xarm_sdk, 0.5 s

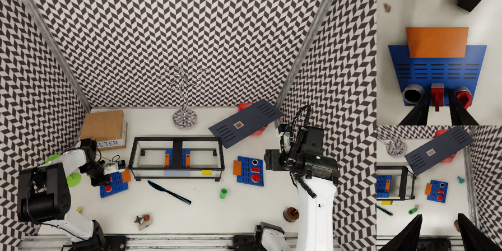R 235 -345 269, 58 0 -82, 0 -100 0, 65. L 263 337 26, 6 -13 -99, -93 -36 -1, 30. Camera -119 -37 889, 63 0 -78, 0 -100 -1
right.set_servo_cartesian([235.5, -344.6, 268.7, -179.7, -35.2, 0.0])
right.set_gripper_position(580)
left.set_servo_cartesian([263.3, 337.0, 26.4, -179.6, -8.0, -69.0])
left.set_gripper_position(264)

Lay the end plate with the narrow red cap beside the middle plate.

right.set_servo_cartesian([235.5, -344.8, 268.5, -179.8, -35.3, 0.1])
right.set_gripper_position(584)
left.set_servo_cartesian([265.2, 336.0, 23.9, -179.1, -8.2, -69.4])
left.set_gripper_position(0)
